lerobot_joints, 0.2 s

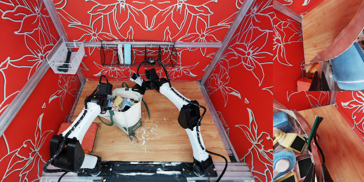R joints 31 135 128 -37 -34 -27, 474 88 199, 23 80 -56, 96 -29 -2, 10. L joints -11 80 68 -42 -30 18, 365 304 213, 60 38 -70, -13 -82 -55, 4. Camera -135 67 880, 65 0 -76, 0 -100 0
{"right_j1.pos": 30.7, "right_j2.pos": 134.6, "right_j3.pos": 128.4, "right_j4.pos": -37.2, "right_j5.pos": -34.3, "right_j6.pos": -26.7, "right_grip.pos": 10, "left_j1.pos": -11.1, "left_j2.pos": 80.0, "left_j3.pos": 68.4, "left_j4.pos": -41.8, "left_j5.pos": -30.0, "left_j6.pos": 17.6, "left_grip.pos": 5}

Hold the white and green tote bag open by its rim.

{"right_j1.pos": 30.1, "right_j2.pos": 135.0, "right_j3.pos": 129.6, "right_j4.pos": -40.4, "right_j5.pos": -35.7, "right_j6.pos": -29.4, "right_grip.pos": 0, "left_j1.pos": -12.0, "left_j2.pos": 77.6, "left_j3.pos": 68.2, "left_j4.pos": -45.9, "left_j5.pos": -28.6, "left_j6.pos": 12.9, "left_grip.pos": 47}
